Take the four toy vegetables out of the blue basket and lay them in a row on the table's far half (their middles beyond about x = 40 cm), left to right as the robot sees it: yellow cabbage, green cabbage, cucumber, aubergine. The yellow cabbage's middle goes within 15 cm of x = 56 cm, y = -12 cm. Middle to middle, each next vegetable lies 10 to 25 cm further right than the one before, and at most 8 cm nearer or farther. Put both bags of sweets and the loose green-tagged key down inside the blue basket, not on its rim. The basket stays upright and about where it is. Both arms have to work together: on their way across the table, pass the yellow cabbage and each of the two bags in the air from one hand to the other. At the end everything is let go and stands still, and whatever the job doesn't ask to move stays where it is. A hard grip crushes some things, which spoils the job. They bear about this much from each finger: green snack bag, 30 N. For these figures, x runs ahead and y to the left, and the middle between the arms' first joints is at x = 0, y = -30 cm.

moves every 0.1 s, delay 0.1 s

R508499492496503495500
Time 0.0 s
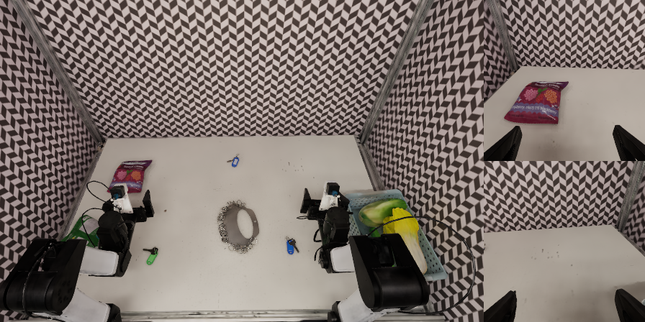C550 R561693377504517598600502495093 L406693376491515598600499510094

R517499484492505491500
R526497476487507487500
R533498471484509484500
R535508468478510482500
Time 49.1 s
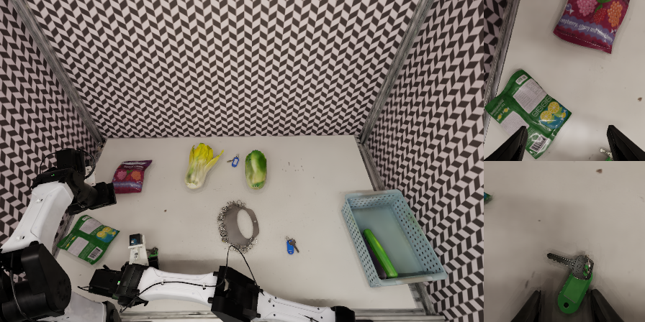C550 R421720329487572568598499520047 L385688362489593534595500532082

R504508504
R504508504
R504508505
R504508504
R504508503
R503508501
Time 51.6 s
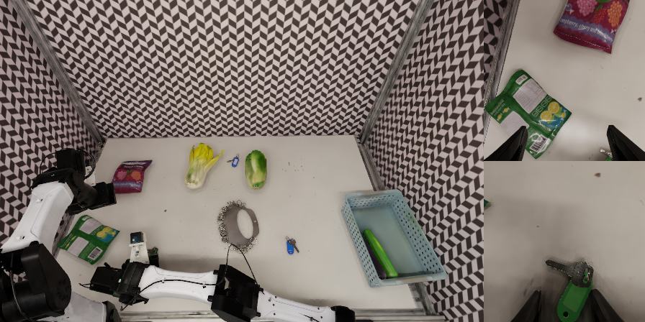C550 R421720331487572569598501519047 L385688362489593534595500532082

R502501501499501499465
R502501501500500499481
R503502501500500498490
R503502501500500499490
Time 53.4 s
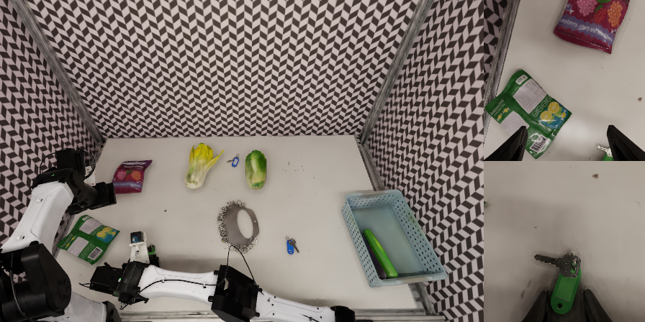C550 R421720331488572569598499518033 L385688362489593534595500532082

R499499507
R499501507
R499503507
R500503507
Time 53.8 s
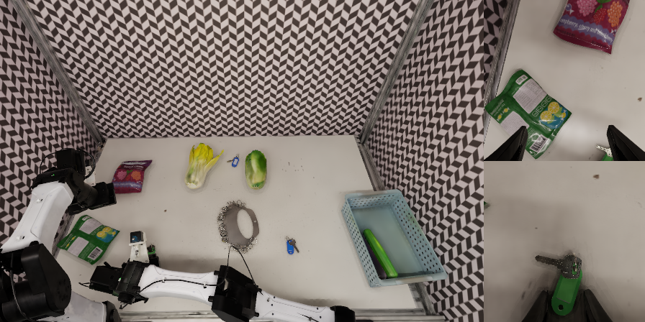C550 R421720332488572569598499518033 L385688362488593534595500532082

R500503506
R501503505
R501503505
R501503505
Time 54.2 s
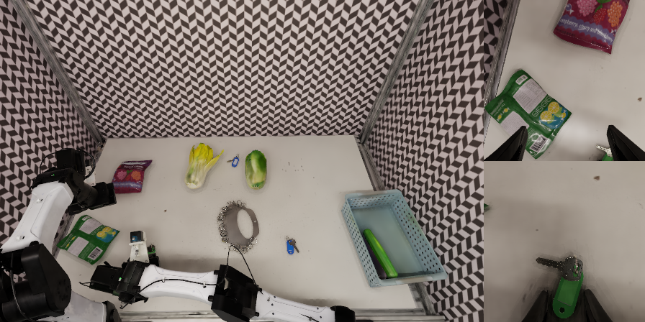C550 R421720332487571569598500518033 L385688362488593534595500532082

R501503504
R501503504
R501503504
R501503504
R501503505
R501503504
R501503504
R501503505
R501502505498500499478
R501501505498500499478
R503501505499500498487
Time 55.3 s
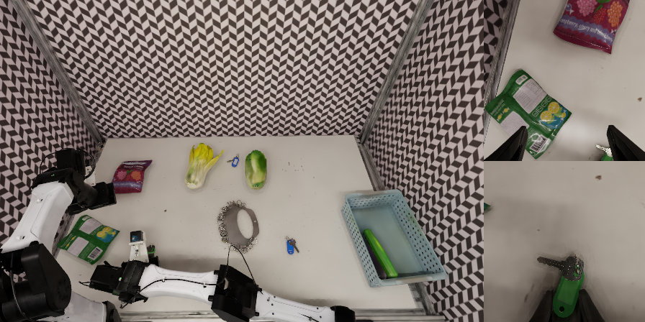C550 R420720332487571569598501518024 L385688362488593534595500532082

R503501504499500499490
R503501503500500499490
R503501503500500499490
R503501503
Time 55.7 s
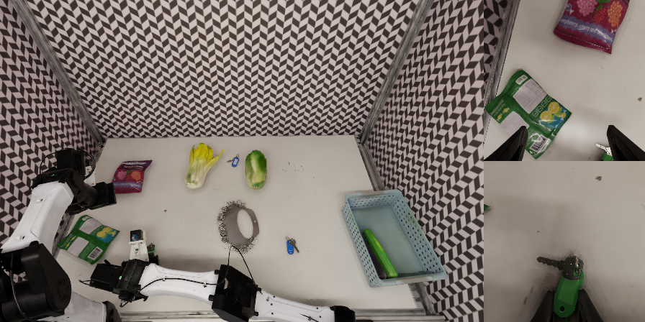C550 R420720333487572569598500519023 L385688362488593534595500532082

R503501503
R503501503
R503501503
R503501503
R503501503
R503501503
R503501503
R503501503
R500480499498498502490
R498459494498495505490
R503437489497494506490
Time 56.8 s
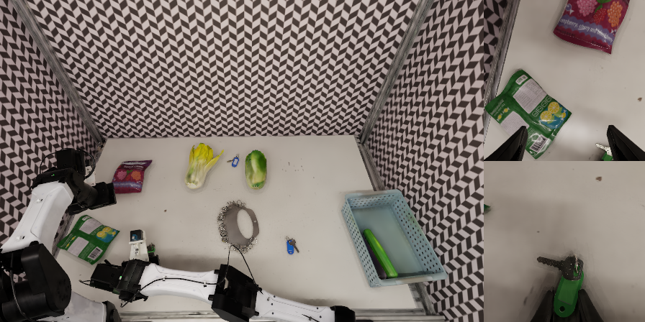C550 R421720333487572568598500519023 L385688362488593534595500532082

R507416484498494508490
R499418488501496511490
R491422495504498514490
R504419494505500514490
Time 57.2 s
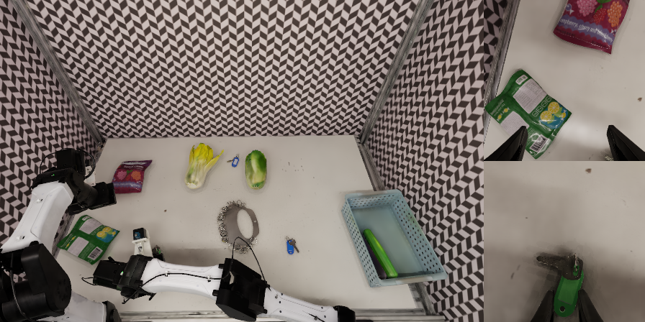C550 R427714329489578561597495524023 L385688362489593534595500532082

R503429495506500513490
R517416490506502513490
R502416493507502517490
R497426495507502517490
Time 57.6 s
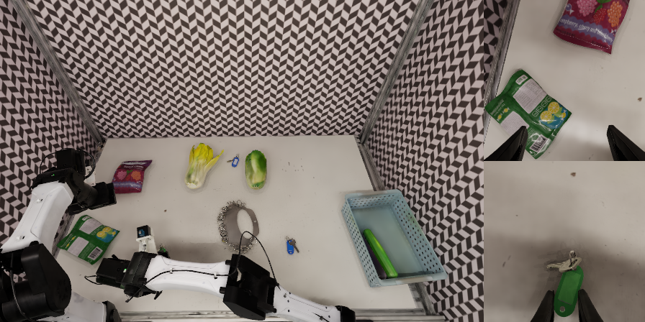C550 R434708327492580560597492524023 L385688362488593534595500532082

R503434498507502516490
R518441499506503513490
R529438500506503513490
R514432503507503517490
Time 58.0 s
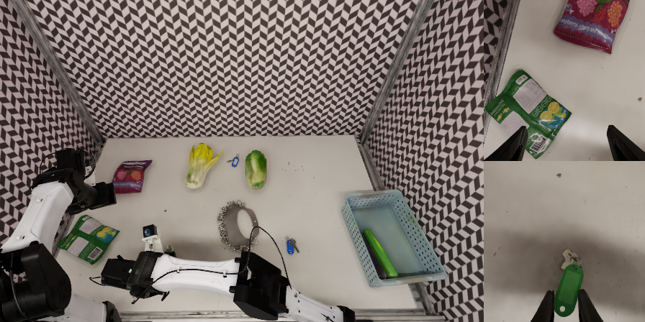C550 R441704325495581559596489524023 L385688362488593534595500532082

R512433507508503519490
R516441510508504518490
R529450512507504514490
R519450513507504515490
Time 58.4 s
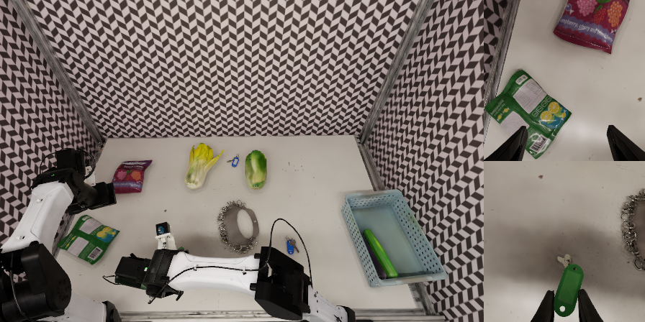C550 R452699324495581559597489523023 L385688362488593534595500532082

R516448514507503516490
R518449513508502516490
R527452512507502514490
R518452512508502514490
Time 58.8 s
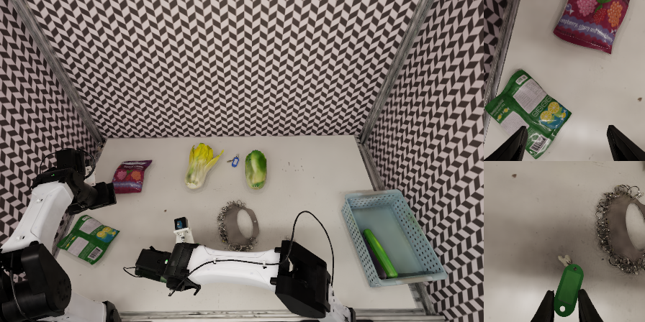C550 R464697327498581558597488520020 L385688362488593534595500532082

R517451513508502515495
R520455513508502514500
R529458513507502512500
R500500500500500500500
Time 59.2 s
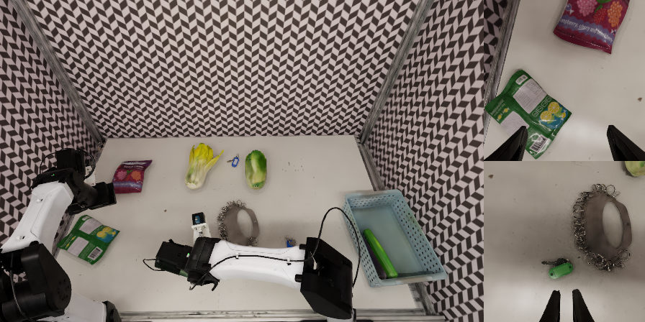C550 R475695329499582557598488518012 L385688362488593534595500532082

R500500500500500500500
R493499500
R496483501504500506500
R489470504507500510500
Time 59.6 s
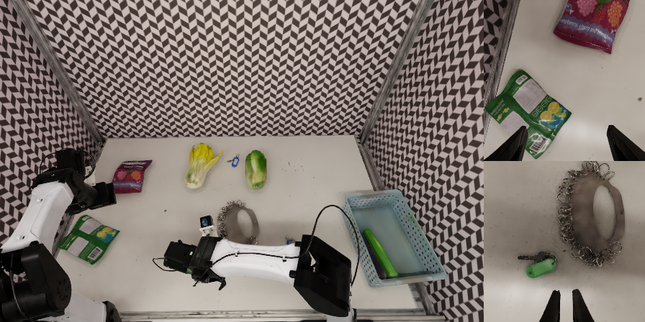C550 R480702328508585552596480518012 L385688362488593534595500532082

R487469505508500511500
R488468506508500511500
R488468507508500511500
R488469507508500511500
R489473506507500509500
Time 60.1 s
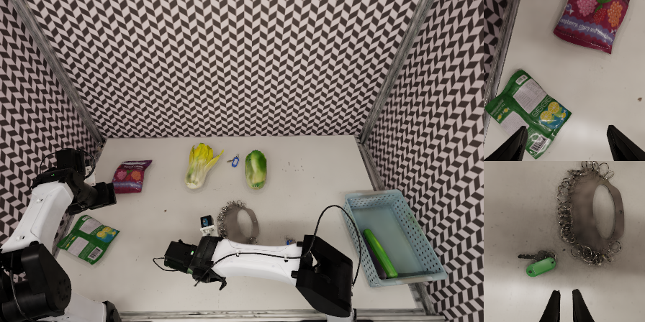C550 R480701328506585552597482518012 L385688362489593534595500532082

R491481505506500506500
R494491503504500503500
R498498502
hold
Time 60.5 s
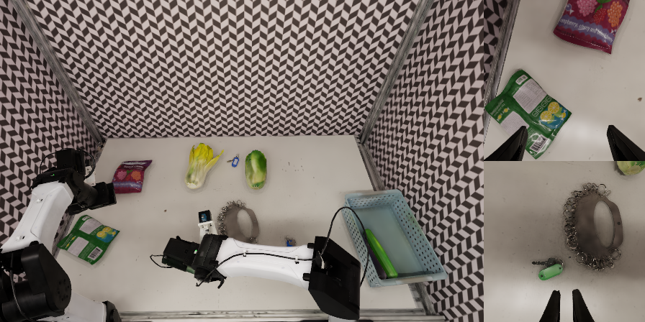C550 R477695329500582557598488517012 L385688362489593534595500532082

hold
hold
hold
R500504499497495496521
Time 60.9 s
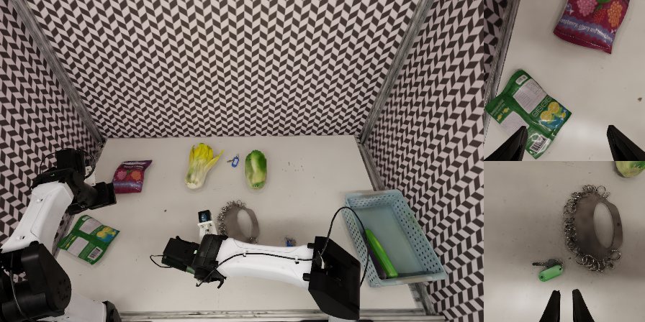C550 R477694330500582557598488517012 L385688362489593534595500532082

R499506499495490492521
R498508499493484488513
R497510498491480485500
R498515497489477483500
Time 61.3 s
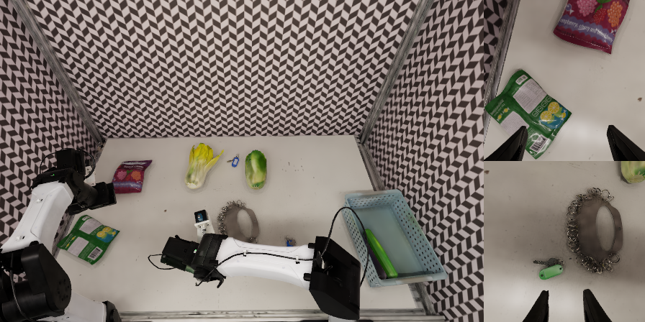C550 R476693330499582557595484526033 L385688362489593534595500532082

R500520497488476481500
R501522496487475481500
R500521496486474482500
R499520495486474483500
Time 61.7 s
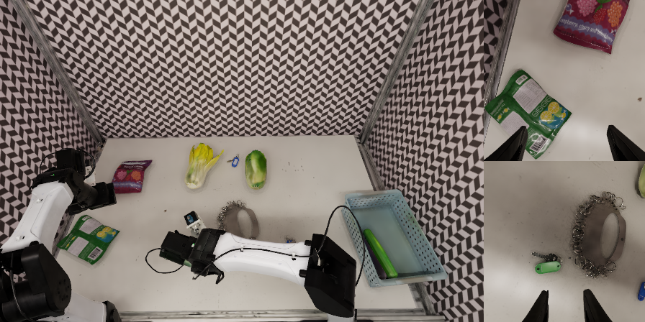C550 R475695330500586551584473546033 L385688362489593534595500532082

R499520496486474484500
R499521495486473484500
R499521494486473484500
R499521494486472485500
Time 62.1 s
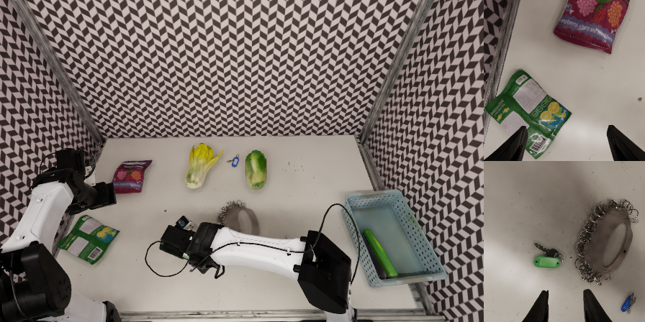C550 R475697330500590543567468567033 L385688362489593534595500532082

R499520494486472486500
R500520494486472487500
R499520494485472487500
R499520493485471488500
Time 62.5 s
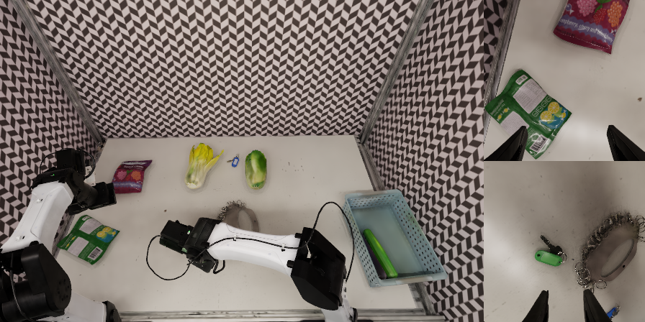C550 R474700330501593536545467583033 L385688362488593534595500532082

R499520493485471489500
R500520492485471490500
R500520493485471490500
R499520493485471491500
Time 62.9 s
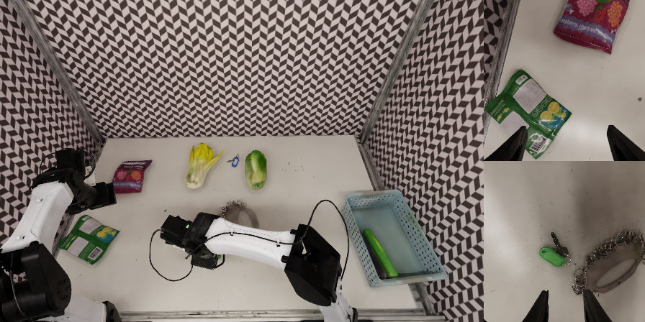C550 R473702330501596528519472594033 L385688362488593534595500532082

R499521492484471492500
R500521492484471492500
R500520491484470493500
R500520491484470494500
